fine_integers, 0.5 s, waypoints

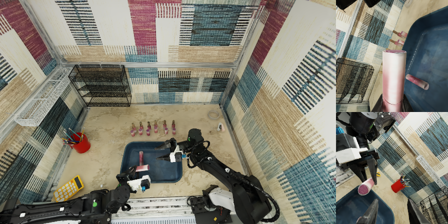R 191 -58 272, -11 99 -1, 71 8 70, 43. L 162 58 189, 84 -44 -32, -47 -27 -84, 24. Camera -116 -48 911, 65 -10 -75, -14 -99 2
19131,-5760,27153,-6320,-17641,-16725,4312,16215,5784,18907,-16159,16413,-15723,2408

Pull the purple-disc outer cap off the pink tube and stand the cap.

15614,-2601,27853,-3411,-17323,-16281,4366,14365,8201,23492,-13840,14744,-18042,0
